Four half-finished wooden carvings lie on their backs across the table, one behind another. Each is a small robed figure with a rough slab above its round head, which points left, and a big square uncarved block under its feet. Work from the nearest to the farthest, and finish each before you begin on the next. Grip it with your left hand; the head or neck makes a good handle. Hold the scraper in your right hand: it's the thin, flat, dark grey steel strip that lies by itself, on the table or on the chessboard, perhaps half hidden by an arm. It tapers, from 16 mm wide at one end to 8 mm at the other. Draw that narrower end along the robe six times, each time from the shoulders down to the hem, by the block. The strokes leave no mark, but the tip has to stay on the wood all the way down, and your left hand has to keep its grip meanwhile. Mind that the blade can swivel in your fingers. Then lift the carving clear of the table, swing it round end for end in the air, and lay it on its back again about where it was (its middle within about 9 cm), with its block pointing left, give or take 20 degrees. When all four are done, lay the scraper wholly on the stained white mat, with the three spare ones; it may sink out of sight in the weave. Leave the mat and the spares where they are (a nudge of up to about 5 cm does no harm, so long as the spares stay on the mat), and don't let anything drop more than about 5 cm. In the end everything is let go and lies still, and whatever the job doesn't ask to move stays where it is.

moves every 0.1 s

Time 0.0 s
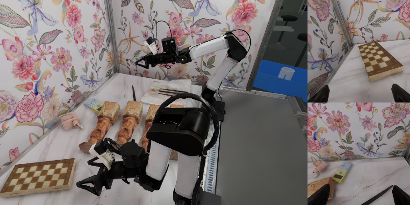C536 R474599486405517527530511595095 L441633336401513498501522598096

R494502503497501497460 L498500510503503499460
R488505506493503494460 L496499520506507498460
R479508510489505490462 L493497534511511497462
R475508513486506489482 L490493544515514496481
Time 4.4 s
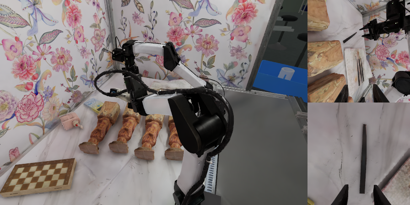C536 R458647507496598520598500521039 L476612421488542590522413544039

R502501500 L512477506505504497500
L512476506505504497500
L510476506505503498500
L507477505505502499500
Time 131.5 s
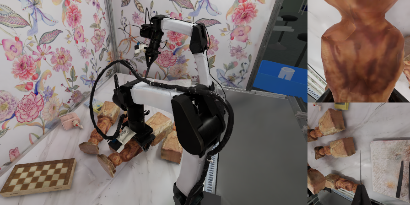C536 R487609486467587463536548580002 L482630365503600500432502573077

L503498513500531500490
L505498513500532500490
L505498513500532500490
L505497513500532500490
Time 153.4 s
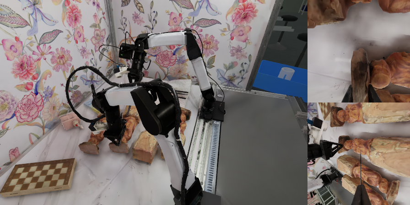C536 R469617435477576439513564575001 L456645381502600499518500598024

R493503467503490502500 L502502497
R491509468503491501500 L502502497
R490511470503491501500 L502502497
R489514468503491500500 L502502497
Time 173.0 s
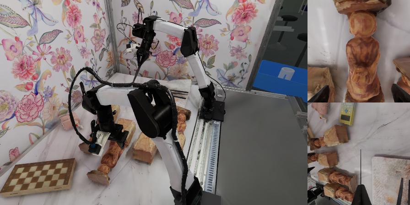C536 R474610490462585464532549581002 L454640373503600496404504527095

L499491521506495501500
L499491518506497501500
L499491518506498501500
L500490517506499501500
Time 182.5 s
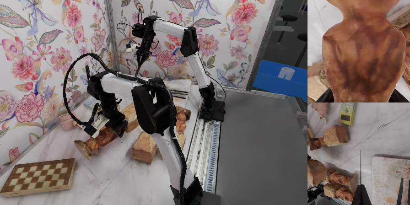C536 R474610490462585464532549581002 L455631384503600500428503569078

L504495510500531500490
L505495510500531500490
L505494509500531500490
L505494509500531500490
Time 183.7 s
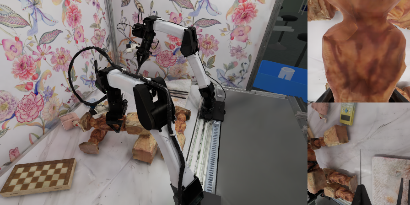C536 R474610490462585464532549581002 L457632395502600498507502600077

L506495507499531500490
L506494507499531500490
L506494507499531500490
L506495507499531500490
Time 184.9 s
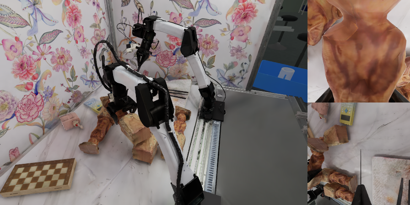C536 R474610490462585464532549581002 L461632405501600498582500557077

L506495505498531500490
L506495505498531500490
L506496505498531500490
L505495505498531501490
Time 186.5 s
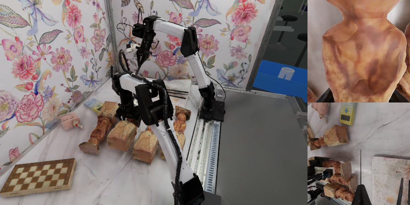C536 R474610490462585464532549581002 L468648413503600494595495470077

L494516505503502505490
L495513503502501504490
L496511501501501503490
L497507500500500503490
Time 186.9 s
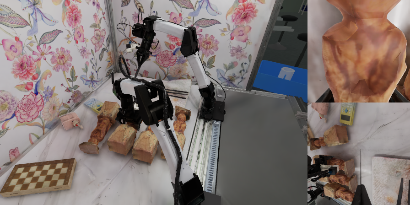C536 R474610490462585464532549581002 L467653415502600497595498469077

L497504500
L498504498
L499506497
L500509496
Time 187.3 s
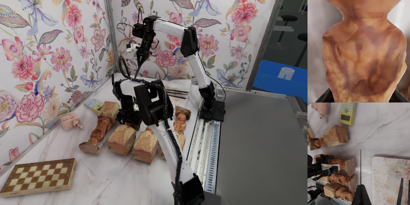C536 R474610490462585464532549581002 L467655415501600498595499469077

L500510495
L499508496
L499506496
L500506496
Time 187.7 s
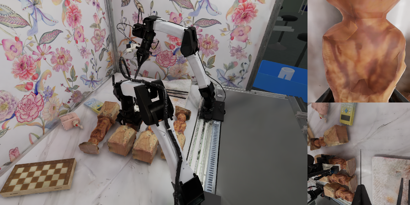C536 R474610490462585464532549581002 L467656415500600498595499469077

L500506496
L500506495
L500505495
L499505495
L500504496
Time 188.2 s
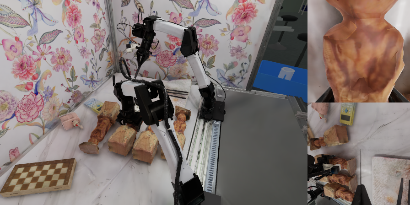C536 R474610490462585464532549581002 L467656415499600498595500468077

L500504496
L500504496
L500504496
L501503497
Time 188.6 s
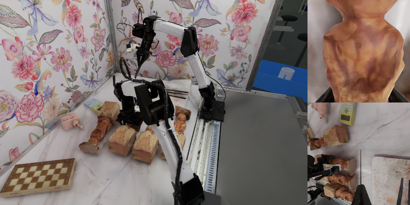C536 R474610490462585464532549581002 L467656415499600498595500468077

L501503497
L501503497
L501503497
L501503497
L501503497
L501503497
L501503498
L501503498
L501503498
L501503498
L501503498499500499519
L501503498499500499519
L501503498499500499517
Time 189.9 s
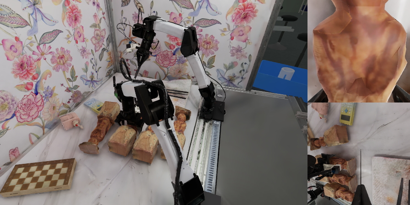C536 R474610490462585464532549581002 L467657413500600495595499468094

L499500503
L497497507503500501500
L497496507504500501500
L497482507504501501500
L497469507504500501500
L497454506503500501500
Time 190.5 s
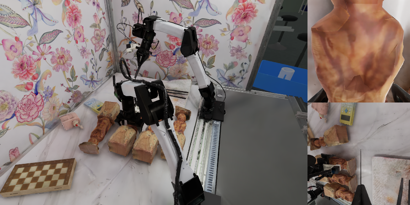C536 R474610490462585464532549581002 L467655414499600495595499468095

L498446504503499501500
L500448500
L499453492500495499500
L497455488499491498500
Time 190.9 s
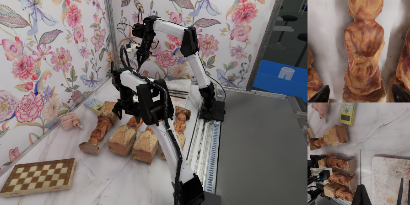C536 R474610490462585464532549581002 L466640416497600498595502469095

L490466483499483498500
L486478480499478498500
L484492477498474497500
L483495479500472498500
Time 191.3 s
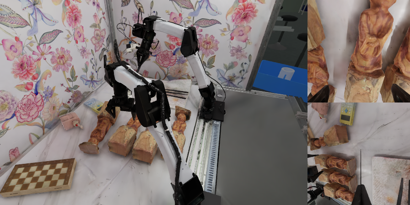C536 R474610490462585464532549581002 L460634410499600496599501489095

L482494482501471499500
L481493483502471499500
L480490484503470500500
L480489484503470500500
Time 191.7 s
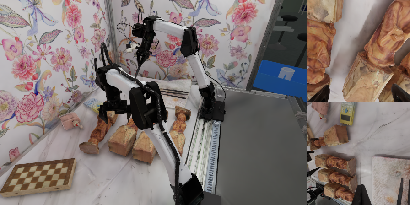C536 R474610490462585464532549581002 L453634404500600495599501517095

R495502488 L481489485503470501500
R491503476498499501500 L481488486503470501500
R486504464497498501500 L482487488504473501500
R483500457497497503500 L482487489504475501500
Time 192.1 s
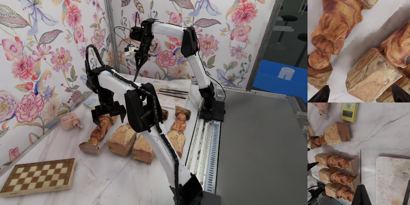C536 R471613483464585461531550581002 L447633398501600496590501543095

R483496460498498505500 L485489491503478501500
R483495461498499506500 L486491492503479501500
R482496461497500506500 L487494493502480501500
R480497459497500505500 L486497491502480500500
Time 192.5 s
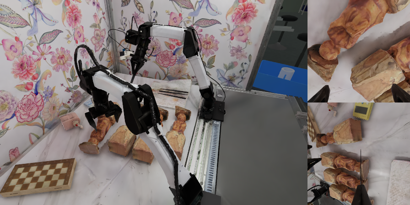C536 R467613470463583458527553580002 L442631395500600497580502560095

R479497457496500505500 L485498491502479500500
R479498457496500505500 L484499490502479500500
R480498458496500505500 L484499491502479501500
R480497459496500506500 L484499491502479501500
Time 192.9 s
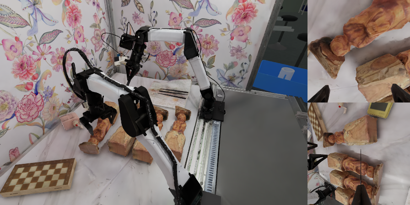C536 R461615456463580454524556579002 L438632390501600497567501574095

R479496459496500506500 L484499491502479501500
R479497458496499506500 L483500492503479501500
R478498458496499505500 L483500491502480501500
R477502457496499505500 L483500491502480501500
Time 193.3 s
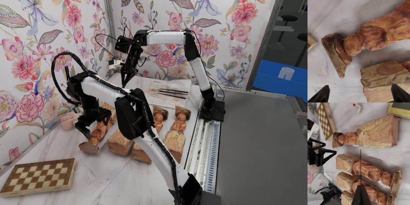C536 R456613442460577450519560578002 L434633387501600498552501586095

R476505458496499504500 L482500492502480502500
R474508460496500503500 L484500491502480501500
R475509464497500503500 L485499492502481501500
R477506469497500503500 L486499493502483502500
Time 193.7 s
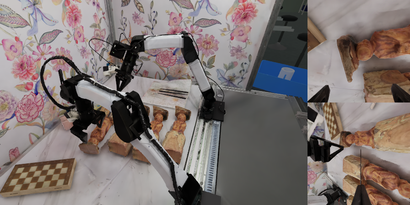C536 R452615429461575446516563576002 L429634383501600498536501593095

R479502475498501504500 L489498494502486501500
R482500484498501504500 L492498497502490501500
R484501486499501504500 L492498498501492501500
R485502488499501503500 L493498498501492501500
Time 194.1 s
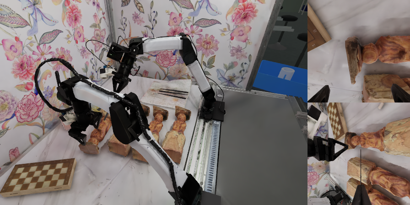C536 R449615424460573445515565574002 L427634382501600499527501596095

R486503487499500503500 L493498498501493501500
R486503487 L495498496501493501500
R487503488 L494498496501494501500
R487503488 L494498497501494501500
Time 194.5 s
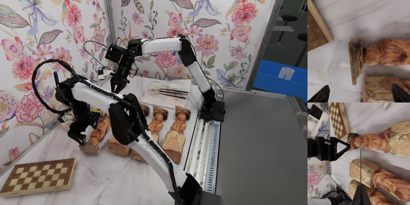C536 R448615421460572444515566574002 L426634381501600499522501598095

R488503488 L494498497501494501500
R489503490 L494498498501495501500
R490504494 L495498499501496501500
R490504497 L496497499501497501500
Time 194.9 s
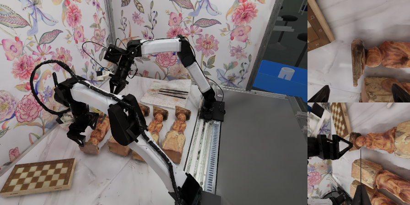C536 R447615418460572443514566573002 L426635380501600499519501598095

R490504498501501503500 L497497500
R490504498501501503500 L497497500
R491504498 L497497500
R493505499 L497498499
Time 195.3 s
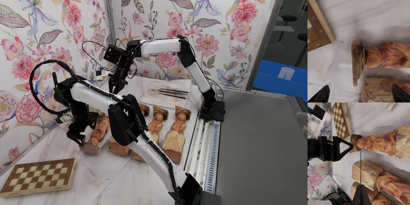C536 R445615418458571443513567573002 L425634380500600500518500598095

R495505499 L498499499
R497503500
hold
hold
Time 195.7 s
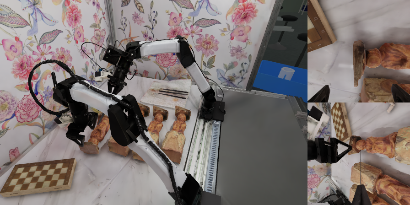C536 R444616418458571444513566574002 L425634380500600500517500599095

hold
hold
R495507495500499499500 L499507500500500500460
R490514490500498498500 L498514500499500499460
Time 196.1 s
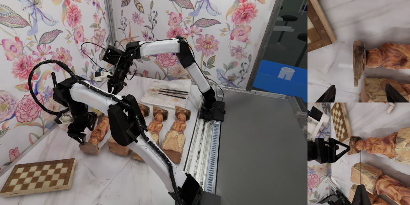C536 R443617417458571444513566574002 L425635380500600500517500599066

R489514490 L498515499499501498476
R491515490500498497500 L497515499
R494511493500499497500 L497516499
R494507494 L498516499499501499500
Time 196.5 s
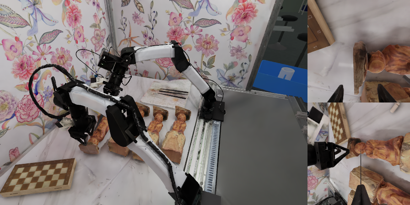C536 R439622414460572443513566574002 L425639380502600499517501599053

R496507495 L498514500
R498507495500499497500 L497511500
R499504497 L499512500
R501502499 L500513499499501499500
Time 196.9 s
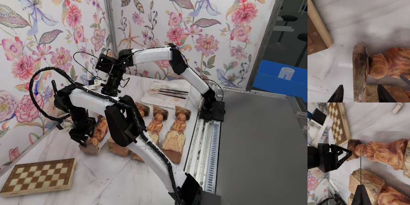C536 R437624412460572443513566574002 L424642380503600498517501599053

R504501500 L499512499
R504500500 L499512499
R504500500 L500511499
R503500500 L500509499
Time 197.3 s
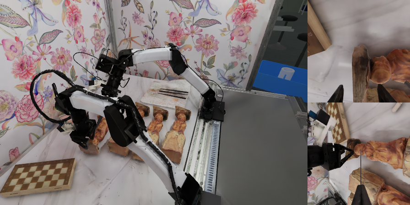C536 R438625412461573443513565574002 L424644380503600498517501599053

R503499500 L499503500
R502499500 L499503499
L500503499
L500503499
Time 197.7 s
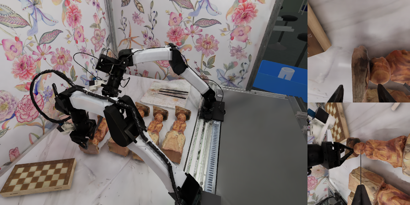C536 R438625413462573443514565575002 L424645380503600498517501599053

L500503499
hold
hold
hold
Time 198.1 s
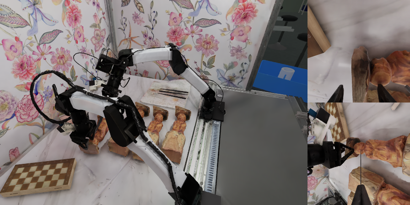C536 R438625413462573443514565575002 L424645380503600498517501599053

hold
hold
hold
L501499500500500499460
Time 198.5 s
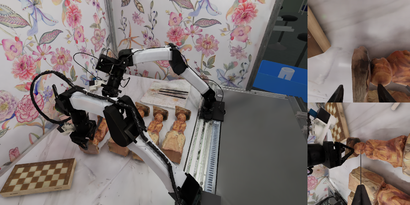C536 R438625412462573443514565574002 L424645380503600498517501598043

L501499500500500499460
L500499500500500500467
L500499500499500500478
L500499500499500500478
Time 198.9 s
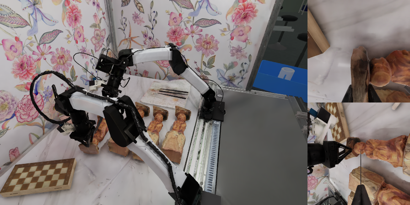C536 R438625412462573443514565574002 L424645380504600499518500598024

L500499500499500500478
hold
hold
R499507503500501499500
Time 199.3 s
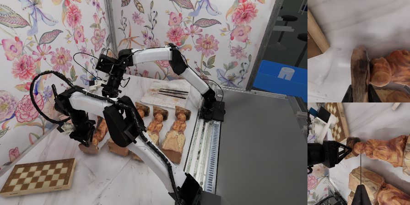C536 R438625412462573443514565574002 L424645380504600499518500598024

R499515505501501497500
R501515514501503496500
R504515521501504495500
R507513531501507494500
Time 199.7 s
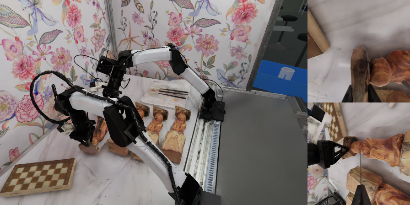C536 R439628414464573441516567573002 L424645380504600499518500598024

R509503540501508496500
R512499548503511495500
R514499554504512494500
R514499554505513495500
